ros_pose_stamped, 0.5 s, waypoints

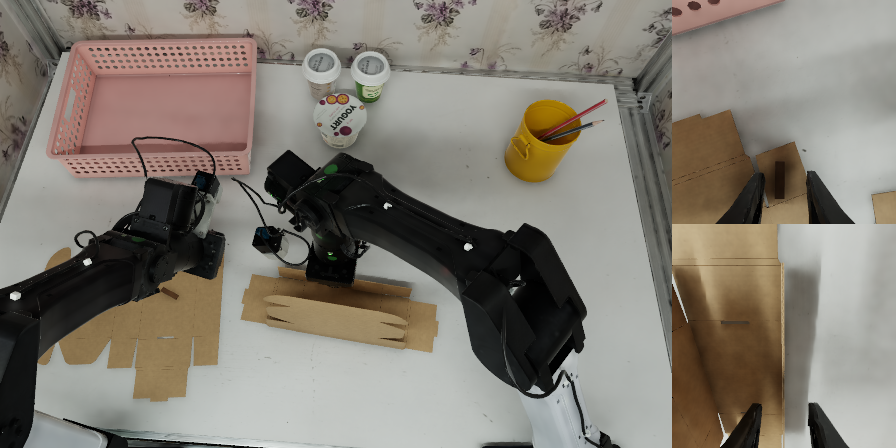R 280 -5 61, -1 -1 -100, 98 -18 -1, 31. L 338 198 31, 47 -17 -87, -31 -95 2, 28. Camera -24 -2 842, 44 0 -90, -1 -100 0
right_pose: {position: {x: 0.2804, y: -0.0048, z: 0.0611}, orientation: {x: 0.769, y: 0.640, z: -0.009, w: 0.001}}
right_gripper: {position: 0.0309}
left_pose: {position: {x: 0.3381, y: 0.1977, z: 0.0311}, orientation: {x: 0.955, y: -0.149, z: 0.253, w: 0.050}}
left_gripper: {position: 0.0285}

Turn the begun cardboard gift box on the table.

right_pose: {position: {x: 0.2781, y: -0.0049, z: 0.0425}, orientation: {x: 0.768, y: 0.640, z: -0.007, w: 0.002}}
right_gripper: {position: 0.0254}
left_pose: {position: {x: 0.3318, y: 0.2037, z: 0.0155}, orientation: {x: 0.958, y: -0.146, z: 0.245, w: 0.040}}
left_gripper: {position: 0.0277}
